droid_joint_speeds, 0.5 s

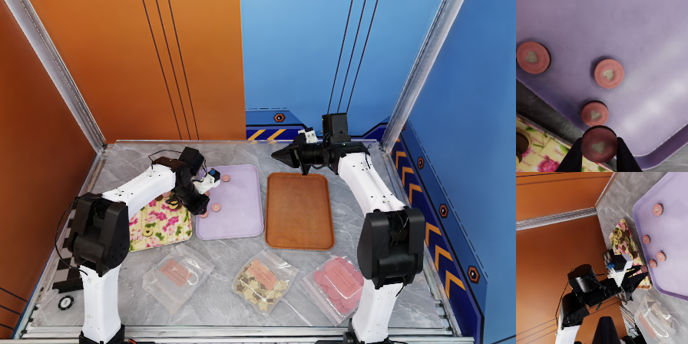R joints 7 108 95 -31 -56 58, 457 -114 258, 32 87 -38, -23 -32 -92, 0. L joints -21 120 95 -55 6 20, 409 130 58, 14 -16 -98, -66 -75 3, 29. Camera -128 -62 881, 64 0 -77, 0 -100 -1

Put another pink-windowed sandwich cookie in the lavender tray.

[0.00, 0.00, 0.00, 0.00, 0.00, 0.00, 1.00, -0.27, 0.14, -0.03, 0.19, -0.06, -0.26, 0.71]
